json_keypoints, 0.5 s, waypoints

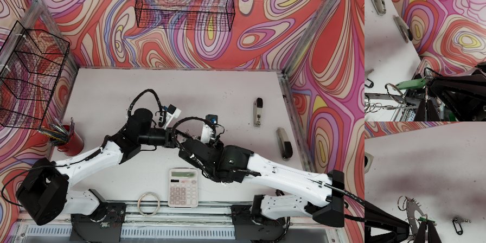R 210 -72 238, 77 13 -62, 1 -98 -19, 2. L 212 -33 225, 3 -98 -22, -39 -21 90, 2. Camera -123 -5 932, 50 0 -87, 1 -100 1
{"right": {"points": [117.2, -87.4, 312.8, 209.7, -60.7, 240.3, 209.9, -82.4, 236.0]}, "left": {"points": [208.2, 84.2, 251.2, 207.6, -35.1, 234.5, 215.9, -30.5, 215.2]}}

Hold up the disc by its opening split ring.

{"right": {"points": [117.5, -85.2, 311.4, 210.5, -59.5, 239.4, 210.8, -79.1, 235.6]}, "left": {"points": [206.4, 76.9, 256.0, 205.7, -42.3, 238.7, 213.4, -38.0, 220.7]}}
